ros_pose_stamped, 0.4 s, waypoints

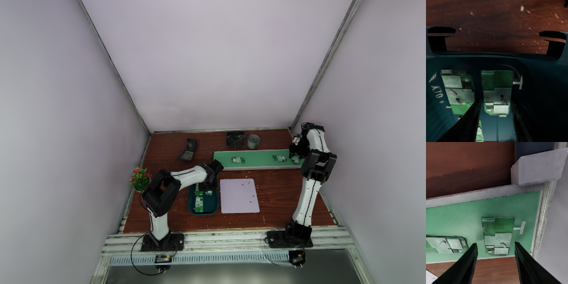R 445 -482 53, -3 2 -100, -16 -99 -1, 55. L 267 86 22, 11 2 -99, 1 -100 -2, 47. Camera -106 35 898, 64 1 -77, -2 -100 -3
right_pose: {position: {x: 0.4452, y: -0.4817, z: 0.0534}, orientation: {x: -0.997, y: 0.078, z: 0.016, w: 0.007}}
right_gripper: {position: 0.0553}
left_pose: {position: {x: 0.2671, y: 0.0859, z: 0.0216}, orientation: {x: -0.998, y: -0.005, z: -0.056, w: 0.011}}
left_gripper: {position: 0.0469}

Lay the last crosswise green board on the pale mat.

right_pose: {position: {x: 0.4470, y: -0.4832, z: 0.0499}, orientation: {x: -0.997, y: 0.075, z: -0.004, w: 0.001}}
right_gripper: {position: 0.0565}
left_pose: {position: {x: 0.2676, y: 0.0899, z: 0.0845}, orientation: {x: -0.998, y: -0.007, z: -0.062, w: 0.008}}
left_gripper: {position: 0.0476}
